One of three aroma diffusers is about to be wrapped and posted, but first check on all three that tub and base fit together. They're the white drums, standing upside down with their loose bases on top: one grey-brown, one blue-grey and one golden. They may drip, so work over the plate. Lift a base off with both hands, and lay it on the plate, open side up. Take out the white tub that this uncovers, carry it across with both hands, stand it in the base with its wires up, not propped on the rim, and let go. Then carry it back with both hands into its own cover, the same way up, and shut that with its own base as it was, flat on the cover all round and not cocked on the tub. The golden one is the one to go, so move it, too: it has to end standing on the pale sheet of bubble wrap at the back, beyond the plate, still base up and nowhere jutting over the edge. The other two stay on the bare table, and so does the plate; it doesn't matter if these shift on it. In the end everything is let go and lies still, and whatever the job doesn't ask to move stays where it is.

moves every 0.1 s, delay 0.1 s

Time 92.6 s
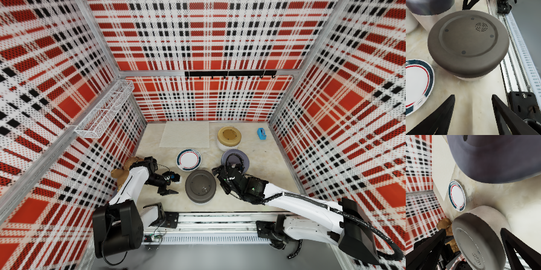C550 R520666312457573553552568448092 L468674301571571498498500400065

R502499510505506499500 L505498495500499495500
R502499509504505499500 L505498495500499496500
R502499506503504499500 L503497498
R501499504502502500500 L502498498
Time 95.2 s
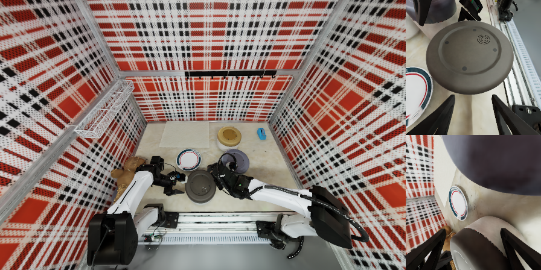C550 R514674321461571559550570448092 L475674301573568499500499400065

L501499506
L501499505
L501499504
L501499502
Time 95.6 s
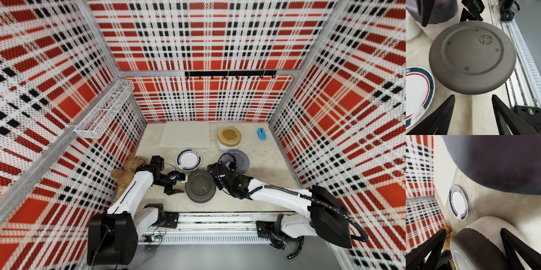C550 R514674321461571558550570448092 L476674302573568501500501400065

hold
hold
hold
hold
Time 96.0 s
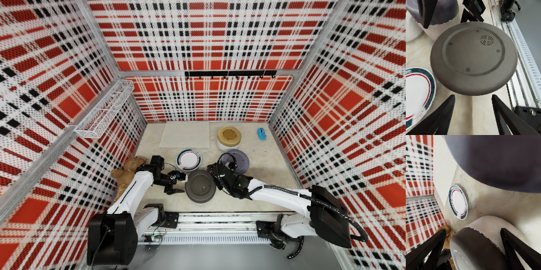C550 R513674321460571558550570449092 L476674302573568501501501400065

hold
R499499501 L503499501500501499500
R498499501 L507498502
R490494500500499505500 L510496504501501496500
R483489499500498508500 L512493505501501495500
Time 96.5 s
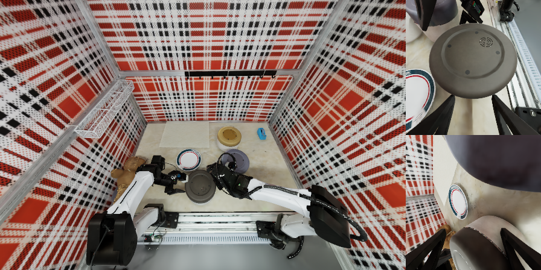C550 R513674321460571558551569449092 L477674302574568501500501400065

R477483498500497512500 L513491504502502493500
R470477497501496516500 L513489504503502491500
R468475497501496517500 L512489504503502491500
R467473498502496517500 L512489503503502491500
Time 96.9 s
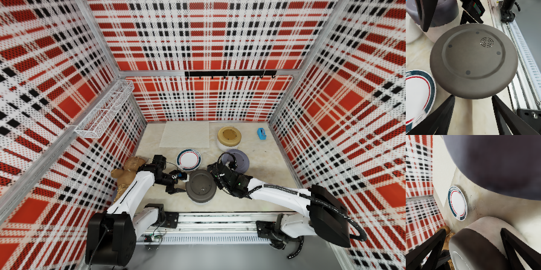C550 R514674321462572558551569449092 L478674303573568501500501400065

R468471498503496516500 L512488503503502491500
R469469499503497514500 L512488503503502491500
R468466498504497510500 L512488503503502491500
R468463497505497507500 L512487503503502490500
R466460495506495504500 L512486503503503490500
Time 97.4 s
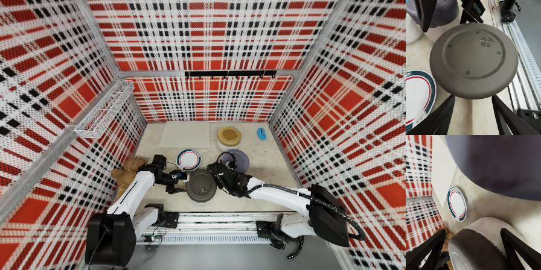C550 R514674321465573558554567448092 L478674303574568501500502400065

R463459493506493503500 L512485503503503490500
R460460491505491503500 L512485503503503489500
R457462488505489503500 L511484504503502489500
R453464486504486506500 L512484504504502489500
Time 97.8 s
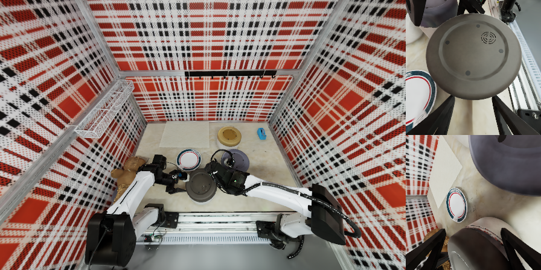C550 R514668321474576560564560452092 L478674303574568501500502400065

R451467484503483508500 L512483504504502489500
R449471481502477512500 L512483505504503489500
R447473478503471514500 L513483505504503489500
R447474474503464516500 L513483505504502489500
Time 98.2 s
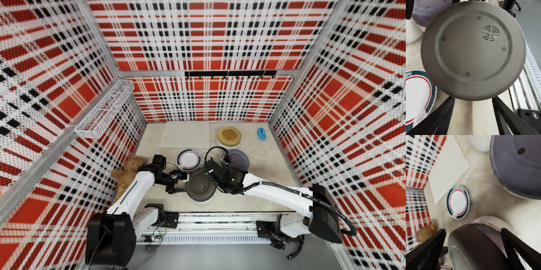C550 R511664321475577559575554462092 L478674303574568501500502400065

R447471471505460518500 L512484505504502489500
R452470469505456520500 L511486505503502491500
R458469467506453521500 L509488504503502493500
R463469465505451523494 L508490504502501494500
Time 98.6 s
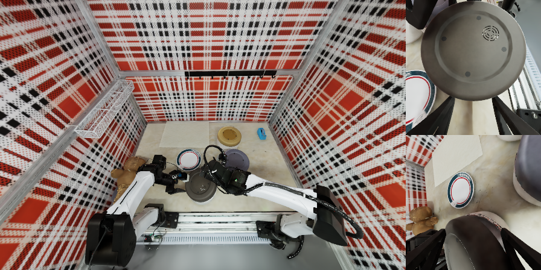C550 R508664317461576552585552487092 L478674303574568501500502400065

R468469464504449524494 L506492503502501495500
R475467465496453531488 L506493503502501496500
R481466467488457537491 L506494503501501496500
R487468471482461539486 L505494502501501497500
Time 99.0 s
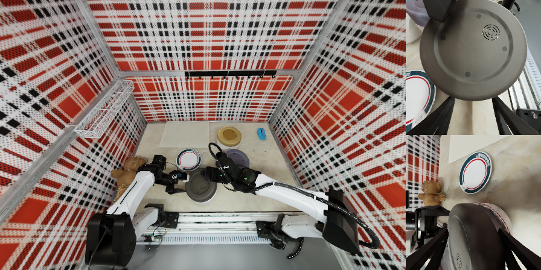C550 R507662313436570531576563514081 L478674303574568501499502400065

R495473474480464537490 L504495502
R502483478481467530486 L503497502500500498500
R506495481481469523491 L502498502
R507505483484473517489 L501499501500500500500
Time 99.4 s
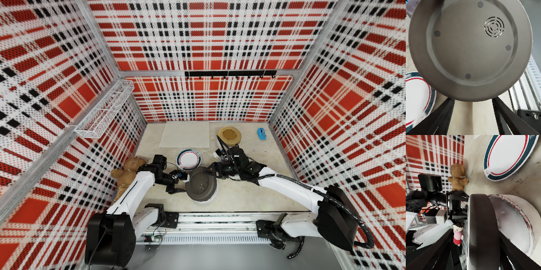C550 R506657312413549498548586516064 L478674303574567501499502400065

R507504486486477514493 L500500501
R506499490491483510493
R505498493493488507500 L499501500499500501500
R504497492495492504500
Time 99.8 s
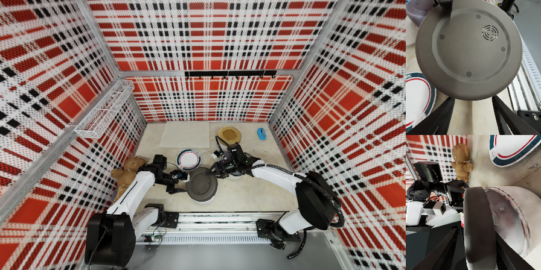C550 R508661311411538476536592512053 L478673303574567500499502400065

R503497491496495503500
R503497492497497502500
R503497493497497502500
R503498493497498502500
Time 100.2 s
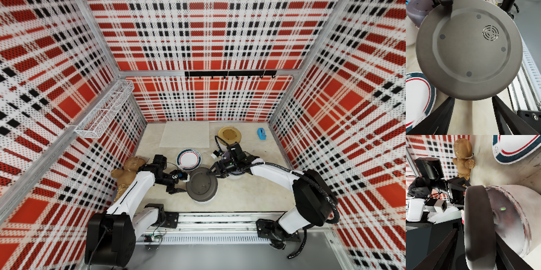C550 R508661311411536473534593512052 L478673303574567500499502400065

R503498493497498501500
R502499494497498501500
R502499495
R502500497
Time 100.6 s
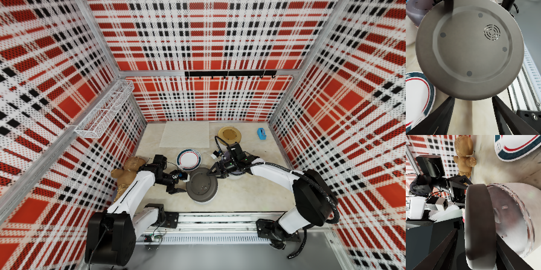C550 R508661310411535471533594511052 L478674303574567500499501400065

R501500498
hold
hold
hold
